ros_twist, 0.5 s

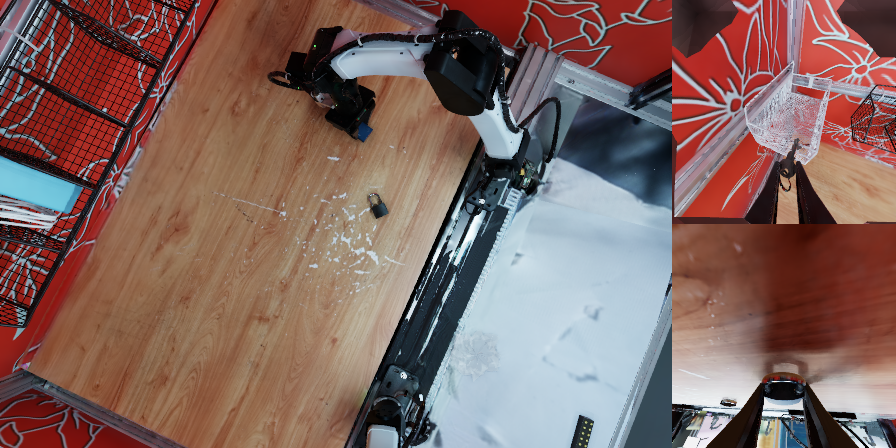R 325 -248 15, -37 11 -92, -20 -98 -4, 37. L 420 481 468, 85 37 -38, 39 -92 -1, 18. Camera 251 39 872, 3 -7 -100, -90 -43 0

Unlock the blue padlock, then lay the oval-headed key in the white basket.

right_twist: {linear: {x: 0.000, y: 0.000, z: 0.000}, angular: {x: 0.00, y: 0.00, z: 0.00}}
right_gripper: {position: 0.000}
left_twist: {linear: {x: 0.001, y: -0.001, z: -0.001}, angular: {x: 0.00, y: 0.00, z: 0.00}}
left_gripper: {position: 0.000}
